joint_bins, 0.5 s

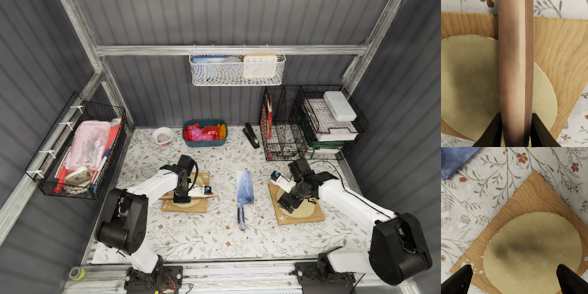R joints 17 77 48 -44 0 -29, 262 -220 79, 26 9 -96, 70 -70 13, 88. L joints -19 94 57 -44 -5 72, 295 215 42, 16 1 -99, -99 0 -16, 27. Camera -117 65 882, 63 -1 -77, -2 -100 -1

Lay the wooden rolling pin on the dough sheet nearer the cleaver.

128 128 128 128 128 128 255 128 128 129 128 128 128 47
